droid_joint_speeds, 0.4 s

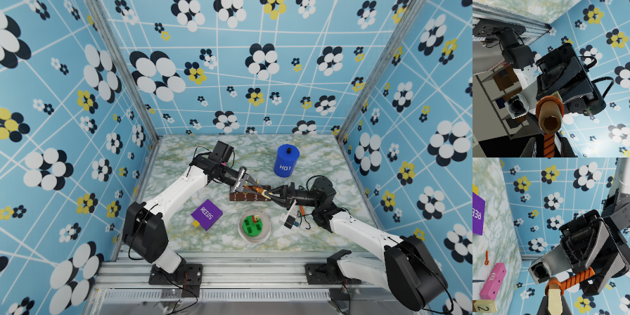R joints 24 68 27 39 -59 -91, 223 -48 243, 13 99 -2, 3 1 100, 8. L joints -31 91 78 -43 67 -97, 224 -10 275, -29 -90 -33, 79 -42 46, 21. Camera -116 65 884, 62 0 -78, 0 -100 -1

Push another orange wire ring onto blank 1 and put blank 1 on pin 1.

[0.00, 0.00, 0.00, 0.00, 0.00, 0.00, 1.00, -0.01, -0.01, -0.02, 0.04, 0.00, -0.03, 0.76]
